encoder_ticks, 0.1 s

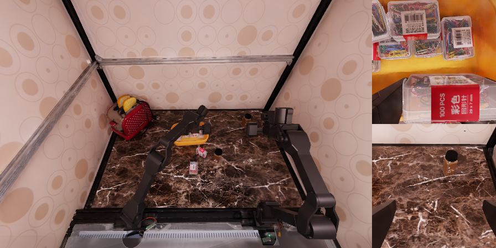R joints -1 70 74 -45 0 -1, 350 -312 284, 76 -2 -65, -1 -100 1, 86. L joints -37 137 131 -64 -8 -35, 450 -3 104, 36 -8 -93, -2 -100 8, 66. Camera -124 55 876, 64 0 -77, -1 -100 -1
2038,2843,2894,1532,2054,2038,86,1627,3611,3543,1316,1952,1645,66

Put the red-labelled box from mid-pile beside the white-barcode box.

2038,2843,2894,1532,2054,2038,86,1626,3612,3553,1304,1953,1648,53
